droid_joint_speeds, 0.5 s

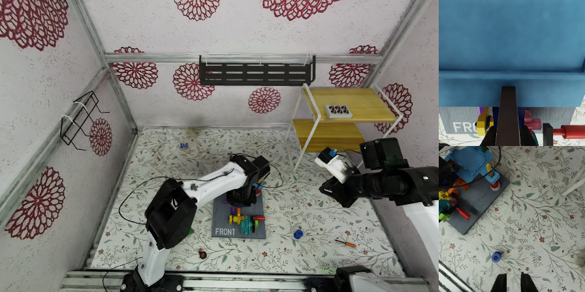R joints 6 65 81 -79 -17 -28, 227 -229 286, 41 32 -85, 62 -78 0, 16. L joints -48 117 96 -69 1 -48, 258 10 98, 0 -2 -100, -1 -100 2, 15. Camera -74 76 833, 65 2 -76, 2 -100 -1

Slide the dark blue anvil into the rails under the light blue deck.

[0.00, 0.00, 0.00, 0.00, 0.00, 0.00, 0.84, 0.04, 0.07, 0.10, -0.04, 0.00, 0.04, 1.00]
